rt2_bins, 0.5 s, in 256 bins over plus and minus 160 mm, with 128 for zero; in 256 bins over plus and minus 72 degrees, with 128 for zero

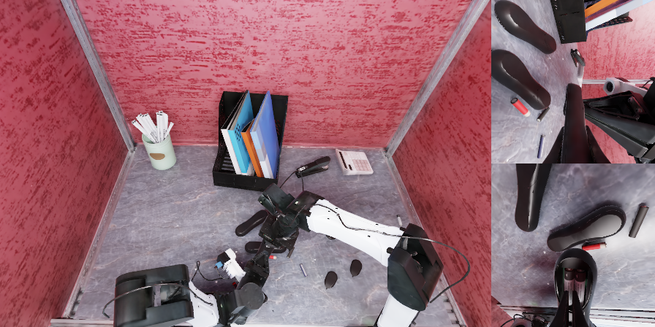R 245 -5 114, 4 28 -96, -46 -85 -26, 3. L 204 13 106, 88 -43 -21, 14 -18 97, 20. Camera -111 81 910, 65 -1 -76, -1 -100 1

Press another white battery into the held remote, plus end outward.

0 131 127 141 128 128 127 247 129 128 118 128 128 128 255
